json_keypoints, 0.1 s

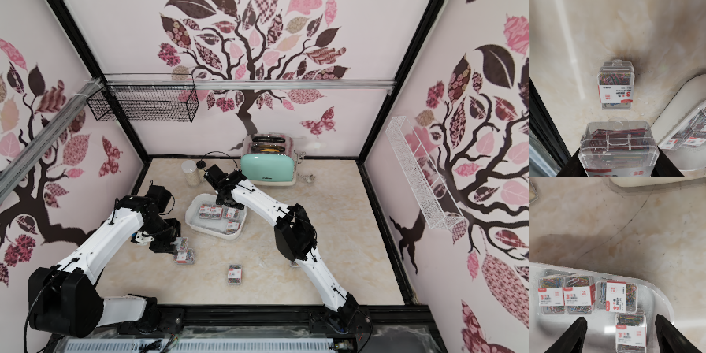R 399 66 116, 40 6 -92, -15 -98 -13, 62. L 211 244 134, -1 -18 -98, 100 0 -1, 48. Camera -117 -63 890, 64 0 -77, 0 -100 0
{"right": {"points": [351.5, 58.3, 226.0, 405.2, 106.4, 121.6, 392.8, 25.7, 110.6]}, "left": {"points": [212.1, 265.2, 252.5, 245.3, 244.0, 134.1, 176.9, 243.9, 134.7]}}

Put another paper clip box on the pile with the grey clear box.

{"right": {"points": [324.2, 74.4, 214.7, 373.7, 100.7, 101.0, 357.1, 21.1, 104.5]}, "left": {"points": [213.7, 267.5, 237.2, 241.6, 244.7, 120.0, 191.0, 247.6, 118.3]}}
